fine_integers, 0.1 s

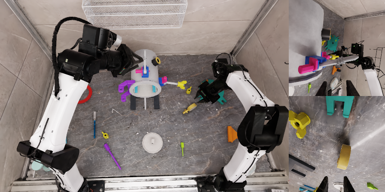R 384 -255 93, -2 37 -93, -79 -57 -21, 23. L 412 41 365, 38 -73 -57, 8 -59 80, 24. Camera 33 30 838, 45 -2 -89, -4 -100 0
38414,-25507,9284,-25092,12353,2572,2254,41167,4095,36497,21865,3044,3844,2421

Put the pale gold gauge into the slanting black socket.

37097,-25563,8483,-24818,13257,4763,2266,41167,4095,36497,21865,3044,3844,2379
